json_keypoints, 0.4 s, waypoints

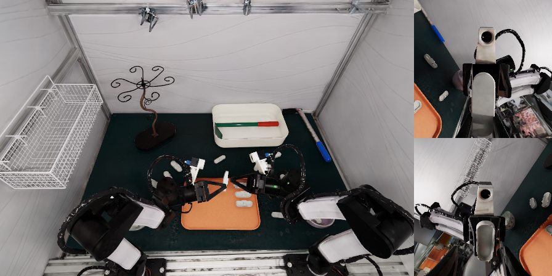R 221 -33 216, 15 98 9, 49 0 -87, 51. L 207 12 201, 16 -98 8, -49 -1 87, 23. Camera -142 77 865, 65 -3 -76, -3 -100 1
{"right": {"points": [202.2, -151.0, 204.8, 203.4, -33.1, 246.8, 238.0, -32.7, 185.0]}, "left": {"points": [187.7, 130.0, 191.1, 196.8, 11.9, 220.0, 217.9, 12.2, 182.3]}}

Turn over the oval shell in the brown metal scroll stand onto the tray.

{"right": {"points": [208.8, -130.5, 203.6, 210.7, -12.4, 245.6, 246.3, -12.8, 182.6]}, "left": {"points": [187.3, 130.1, 190.7, 197.7, 12.0, 217.3, 216.3, 12.3, 184.1]}}
